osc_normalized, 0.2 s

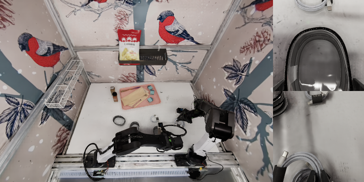R 279 -288 55, 7 62 -78, 99 -16 -3, 7. L 153 -116 25, 56 0 -83, 3 -100 3, 92. Camera -122 56 887, 65 0 -76, -1 -100 -1

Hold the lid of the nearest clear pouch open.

[0.000, 0.000, 0.000, 0.000, 0.000, 0.000, 0.96, 0.001, 0.002, 0.000, 0.000, 0.004, -0.001, -1.00]
